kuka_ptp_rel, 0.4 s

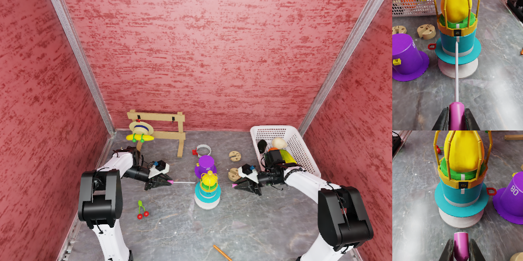R joints 8 100 62 -34 -61 -70, 316 -110 130, 2 88 -48, 100 -2 1, 13. L joints 5 111 75 -65 62 103, 328 183 129, -2 -88 -47, -100 2 -1, 14. Camera -97 72 888, 69 0 -72, 1 -100 2

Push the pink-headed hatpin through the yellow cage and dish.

R: PTP_REL {A1 2.41, A2 -0.17, A3 -0.46, A4 3.86, A5 0.85, A6 4.41}
R: GRIP(0.0)
L: PTP_REL {A1 -0.05, A2 0.00, A3 0.02, A4 0.22, A5 0.02, A6 -0.18}
L: GRIP(0.0)
